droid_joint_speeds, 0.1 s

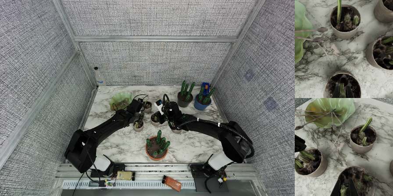R joints 41 91 53 3 -7 4, 329 5 140, 54 61 -59, 68 -72 -12, 10. L joints -33 82 56 -29 -8 -11, 319 126 136, 55 -19 -82, -33 -94 0, 9. Camera -134 70 876, 64 0 -77, 0 -100 1

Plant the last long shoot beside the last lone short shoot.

[0.00, 0.05, -0.09, 0.14, 0.00, 0.01, 0.92, 0.00, 0.02, -0.09, 0.13, 0.00, 0.00, 0.92]
